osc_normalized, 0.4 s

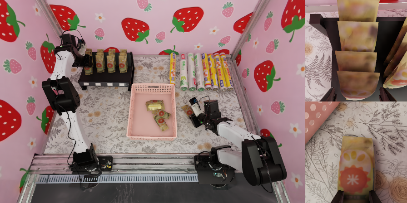R 252 -224 29, 55 31 -77, 50 -87 1, 31. L 548 398 148, 52 -1 -85, -5 -100 -2, 57. Camera -167 -3 889, 51 1 -86, -1 -100 -1

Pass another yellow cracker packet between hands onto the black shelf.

[0.037, 0.123, 0.398, -0.009, -0.117, 0.004, 0.38, -0.192, -0.160, 0.229, -0.090, 0.090, 0.044, -0.36]
